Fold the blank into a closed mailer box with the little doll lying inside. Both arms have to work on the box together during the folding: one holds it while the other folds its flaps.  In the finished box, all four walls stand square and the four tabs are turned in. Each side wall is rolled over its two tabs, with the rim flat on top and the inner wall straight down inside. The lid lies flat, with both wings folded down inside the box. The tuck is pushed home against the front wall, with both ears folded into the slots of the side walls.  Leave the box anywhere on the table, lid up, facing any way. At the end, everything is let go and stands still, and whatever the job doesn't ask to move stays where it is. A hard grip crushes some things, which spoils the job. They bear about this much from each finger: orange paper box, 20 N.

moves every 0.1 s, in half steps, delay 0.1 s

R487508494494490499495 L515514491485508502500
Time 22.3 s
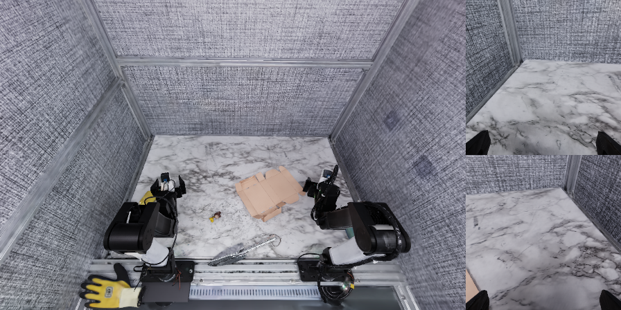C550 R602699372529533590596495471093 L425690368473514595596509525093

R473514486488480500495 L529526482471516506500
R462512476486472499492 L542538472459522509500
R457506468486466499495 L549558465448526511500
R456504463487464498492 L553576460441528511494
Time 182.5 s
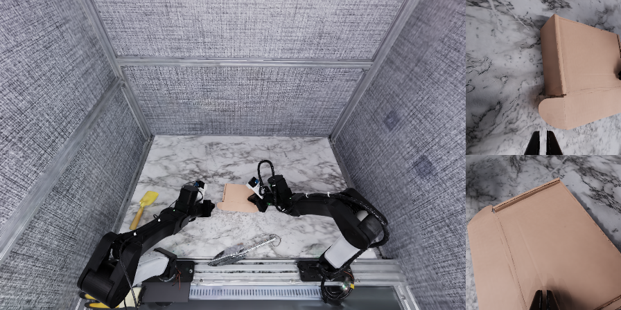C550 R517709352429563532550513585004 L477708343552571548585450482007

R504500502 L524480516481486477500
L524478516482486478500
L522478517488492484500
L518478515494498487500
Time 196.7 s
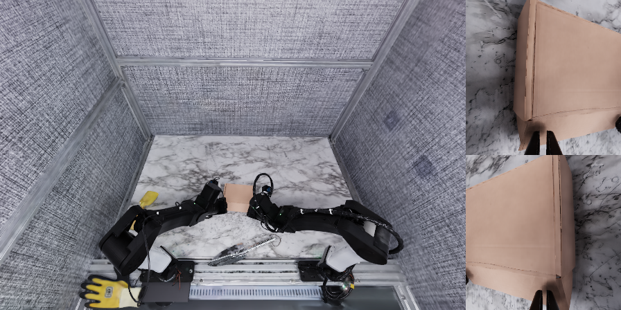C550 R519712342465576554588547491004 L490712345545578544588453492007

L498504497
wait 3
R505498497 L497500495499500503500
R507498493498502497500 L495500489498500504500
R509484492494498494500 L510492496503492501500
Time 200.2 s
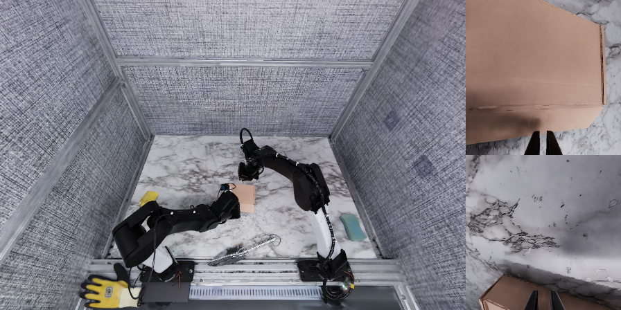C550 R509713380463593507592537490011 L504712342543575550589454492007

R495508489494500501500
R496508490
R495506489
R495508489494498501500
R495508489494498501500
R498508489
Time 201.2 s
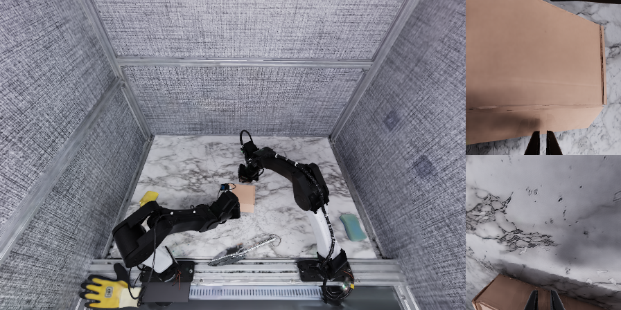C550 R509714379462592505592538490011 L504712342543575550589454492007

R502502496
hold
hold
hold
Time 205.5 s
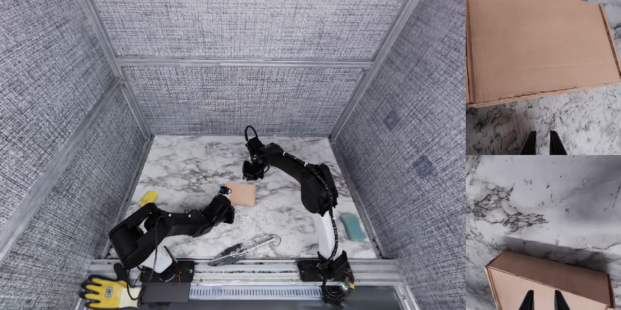C550 R516706375463593506592538486018 L498715340546571553589467467014

R526430512550508540507 L465482477533528515507
R527438502544506537500 L469484479529526513505
R536452490536506532500 L473488479526524512500
R519462500526504524500 L483492484519518507500
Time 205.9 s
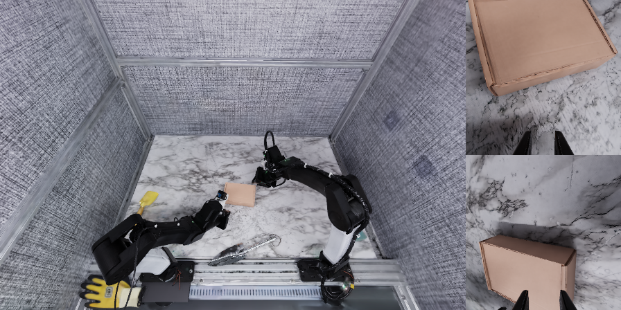C550 R526702368453585522585551488026 L492713337548567557585480452021

R523464495525504522500 L484494482518520506505
R525464491526504524500 L481494481516520507505
R536470475523504521500 L476494477518520506500
R529466487521504520500 L485494479515518505500
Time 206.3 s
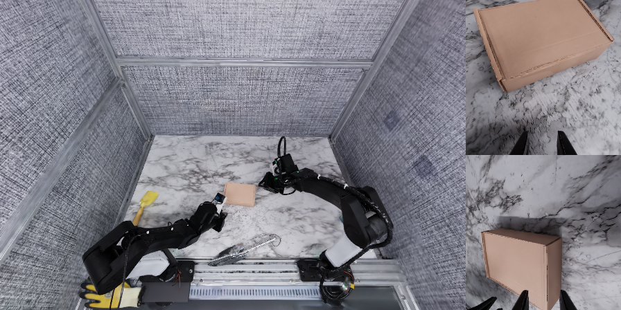C550 R534701363447580530581558489026 L489712336549564558582488444025

R515468498519502516500 L483500475511518507505
R510480496515502512500 L483504475510518508505
R510490494508502509500 L480506475510516508500
R509490495506502506500 L483510473507516507500
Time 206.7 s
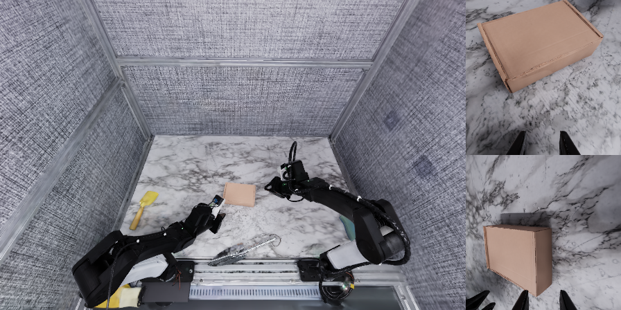C550 R539700359445576535578562490026 L487709335552561560578494438029

R507486500506500506500 L484514474504514507500
R506486501508500505500 L485514476503512505500
R504486502506500506500 L489514479500510504500
R498488504508500505500 L490510483501506502500
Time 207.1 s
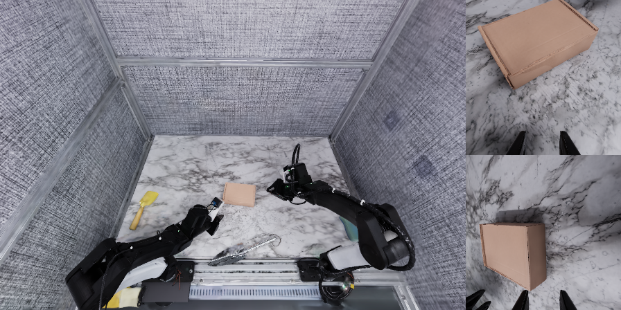C550 R541700357445575536578562488026 L485709333553560559575499434029

R495486508508498505500 L487504487503502498500
R494486509508498505500 L485502488
R493484511508498505500 L488504488
R493484511508498505500 L493506488
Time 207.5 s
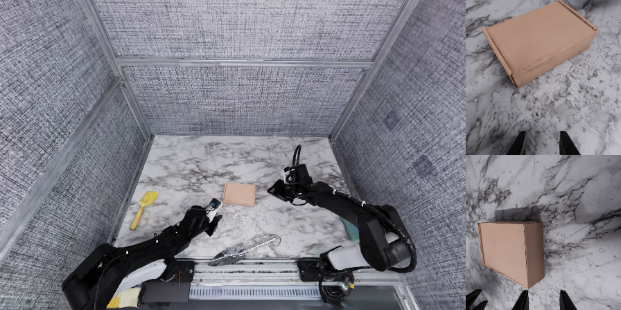C550 R541701356445575536578562488026 L483708333554558561575501434029

R495484510508498505500 L496512486
R495486508505498504500 L496512486
R497490507 L496512486
R498494504 L496510486
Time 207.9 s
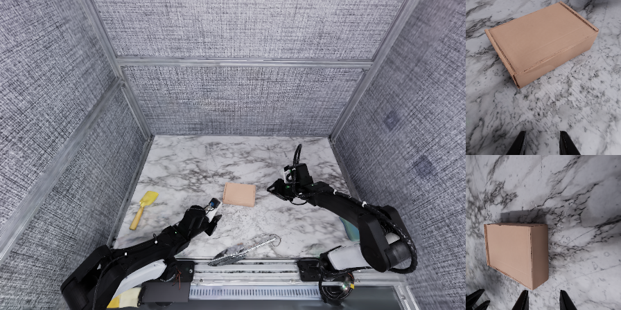C550 R541699357443574537576564490026 L483708333554558561575501434029

R498496504 L497510488
R499496503 L499506494
R499496503 L501504497
R499498503
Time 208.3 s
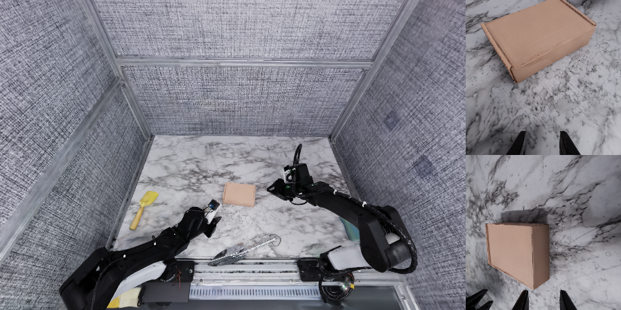C550 R541699357443573537576564490026 L482709332554559560574500433029

R499498503
R500498504
R499498503
hold
hold
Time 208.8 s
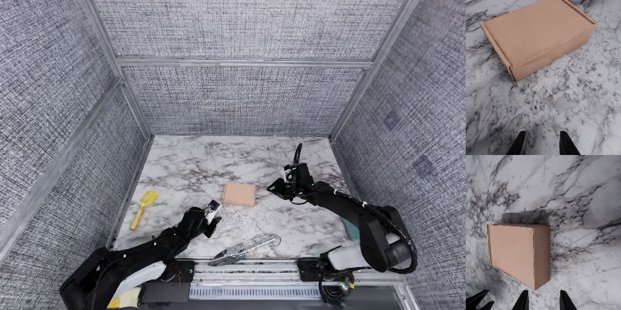C550 R541698358443573538576564491026 L482710331554559559574500433030

hold
L501496502
hold
hold
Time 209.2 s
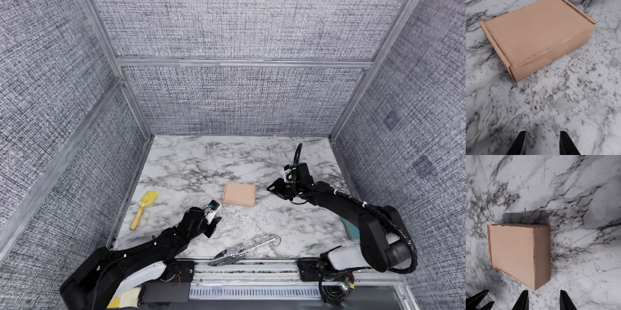C550 R541698358443573538576564491026 L482710331554559559574500433030

hold
hold
hold
hold
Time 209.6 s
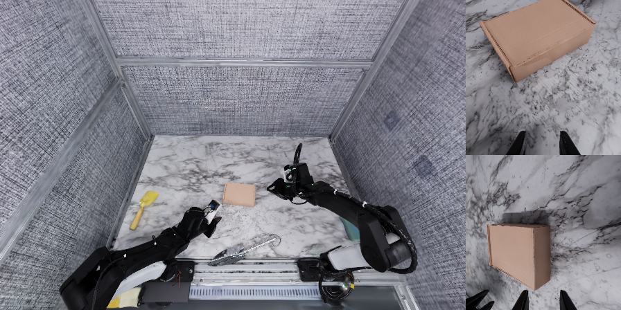C550 R541698358443573538576564491026 L482710331554559559574500433030

hold
hold
hold
hold
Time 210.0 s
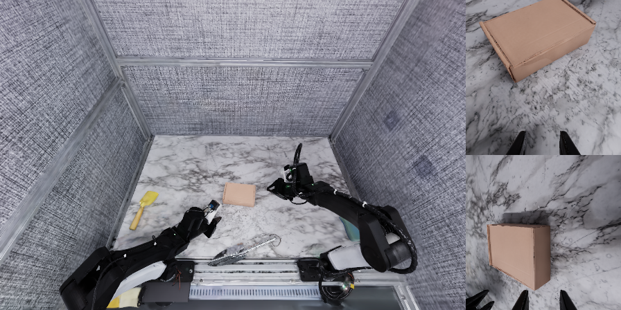C550 R541698358443573538576564491026 L483710331554559560574500433030

hold
hold
hold
hold
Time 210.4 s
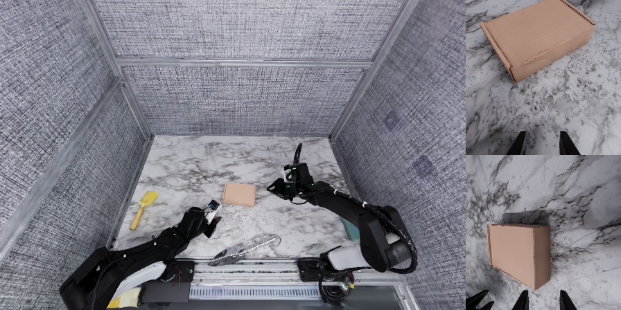C550 R541698358443573538576564491026 L483710331555559560574500433030

done
